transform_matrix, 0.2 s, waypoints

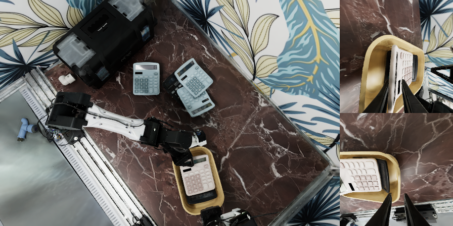R 231 -338 105, 5 12 -99, -43 -89 -13, 26. L 302 -159 76, 14 -73 -67, -23 -69 69, 26. Camera 239 -108 923, 14 17 -97, 77 -64 0
right matrix: 0.901 -0.430 0.054 0.231 -0.433 -0.894 0.117 -0.338 -0.002 -0.129 -0.992 0.105; gripper: 0.026
left matrix: 0.963 -0.229 0.139 0.302 -0.058 -0.686 -0.725 -0.159 0.262 0.691 -0.674 0.076; gripper: 0.026

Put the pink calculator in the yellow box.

right matrix: 0.901 -0.431 0.043 0.230 -0.433 -0.894 0.118 -0.338 -0.013 -0.125 -0.992 0.103
left matrix: 0.964 -0.226 0.136 0.298 -0.061 -0.692 -0.719 -0.157 0.257 0.686 -0.681 0.077; gripper: 0.034
